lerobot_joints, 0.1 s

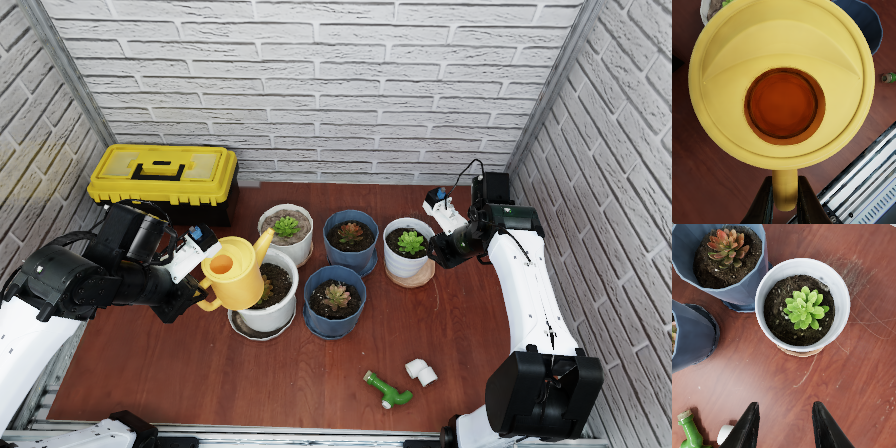R joints -4 87 86 -65 -16 -31, 356 -283 220, 40 25 -88, 50 -87 -2, 39. L joints -25 67 86 -80 8 16, 216 177 288, 38 -33 -86, -68 -74 -1, 15. Camera -108 -61 896, 62 0 -79, 1 -100 1
{"right_j1.pos": -3.8, "right_j2.pos": 87.3, "right_j3.pos": 86.3, "right_j4.pos": -64.8, "right_j5.pos": -16.5, "right_j6.pos": -30.7, "right_grip.pos": 41, "left_j1.pos": -24.6, "left_j2.pos": 67.1, "left_j3.pos": 86.1, "left_j4.pos": -79.5, "left_j5.pos": 8.2, "left_j6.pos": 15.5, "left_grip.pos": 16}

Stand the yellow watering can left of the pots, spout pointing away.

{"right_j1.pos": -3.8, "right_j2.pos": 87.3, "right_j3.pos": 86.3, "right_j4.pos": -64.8, "right_j5.pos": -16.5, "right_j6.pos": -30.7, "right_grip.pos": 42, "left_j1.pos": -17.1, "left_j2.pos": 70.2, "left_j3.pos": 86.9, "left_j4.pos": -79.1, "left_j5.pos": 10.3, "left_j6.pos": 19.6, "left_grip.pos": 0}
